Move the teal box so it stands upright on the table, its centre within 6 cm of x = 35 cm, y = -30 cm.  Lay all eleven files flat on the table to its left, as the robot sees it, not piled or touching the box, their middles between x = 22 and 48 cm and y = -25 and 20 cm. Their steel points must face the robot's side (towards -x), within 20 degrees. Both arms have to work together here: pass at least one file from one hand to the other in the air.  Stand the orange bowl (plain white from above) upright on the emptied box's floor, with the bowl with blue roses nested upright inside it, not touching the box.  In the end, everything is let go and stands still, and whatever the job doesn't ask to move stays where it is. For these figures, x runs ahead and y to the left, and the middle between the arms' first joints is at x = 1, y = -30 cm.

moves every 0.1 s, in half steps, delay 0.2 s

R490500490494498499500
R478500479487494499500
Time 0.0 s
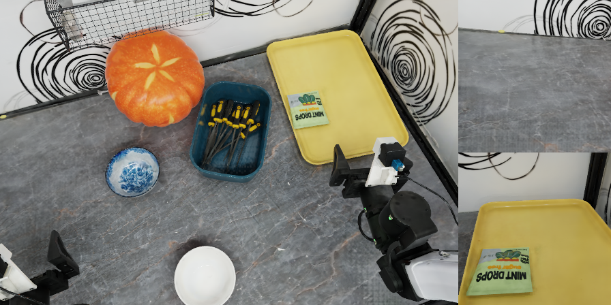C565 R563655327491513599600500509088 L407660279465523591593495537088

R461496458476490498491
R450500445467488498491
R447516439455488494489
R448530437446490491494
R453540433441490488491
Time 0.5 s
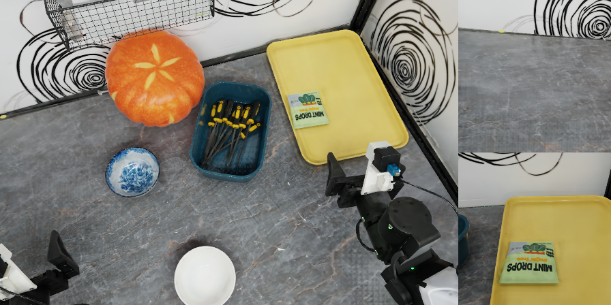C565 R556650321482518597598501518078 L407660279465523591593495537088

R457542428441492486494
R461536426443492487491
R461530426445492488494
R461518426448492490491
R458512427452492492494
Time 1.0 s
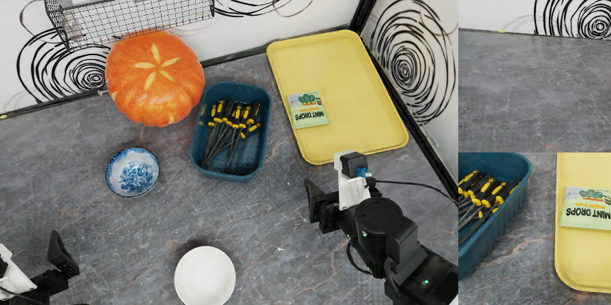C565 R543652309472544585596503529066 L407660279465523591593495537088

R458512427453492490491
R456512426452492492494
R455506425452490492491
R451502423453490495493
R449500422453490495491
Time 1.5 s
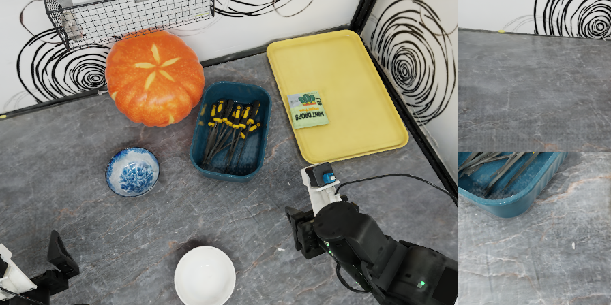C565 R530653294467570564592508538051 L407660279465523591593495537088

R449500422453488495494
R449500422453488495491
R451498423455488495494
R468498441466492495500
R472498448468492496493
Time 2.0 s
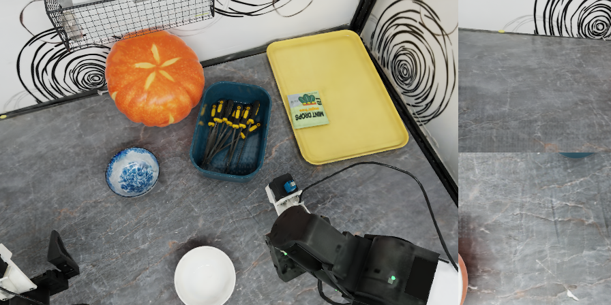C565 R518653281465585539588516544036 L407660279465523591593495537088

R474498452471492495493
R469496453472492496500
R474494460476494498500
R481500471482496499500
R486506481488498500500
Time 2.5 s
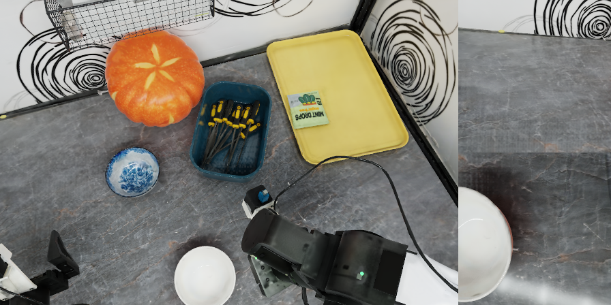C565 R512654272465592520586522546029 L407660279465523591593495537088

R485508485491498500500
R484508487494498499500
R482508490
R481506494
R480506496498500504500
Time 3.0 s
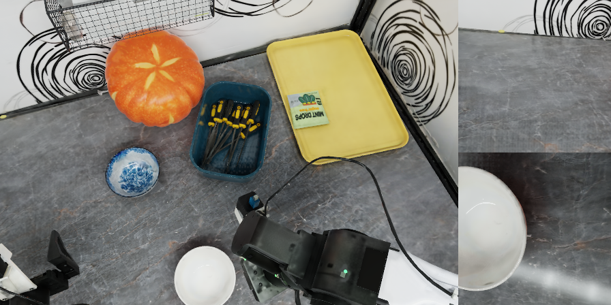C565 R510656269467593513585524546029 L407660279465523591593495537088

R483502498
R486500497
R490498497
R493498496
R493498496
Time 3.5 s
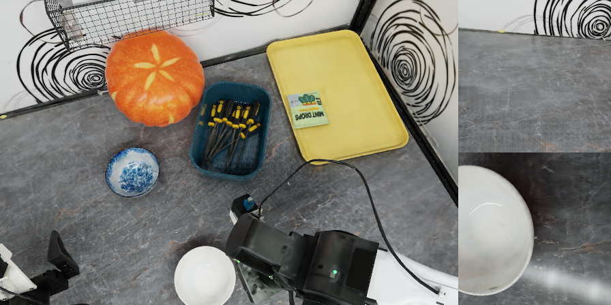C565 R508658268466593512585525546029 L407660279465523591593495537088

R495498497
R495498497
R496498500
R496496500
R497496501
R497496501
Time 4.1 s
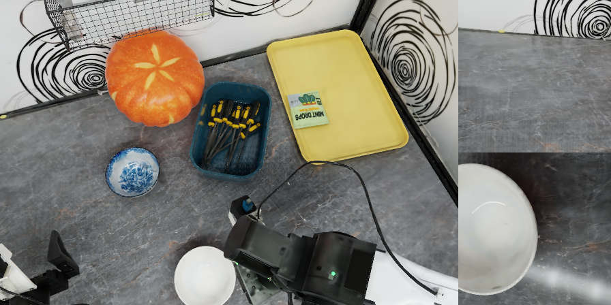C565 R507658268466593512585525546029 L407660279465523591593495537088

R496496503
R496496503
R497496501
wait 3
R492518507
R482536515
R475556520
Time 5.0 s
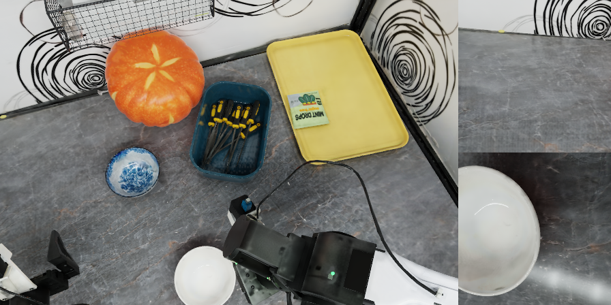C565 R507658268466593512585526546029 L407660279465523591593495537088

R473566524
R478572524
R480572523
R482568520
R482564515
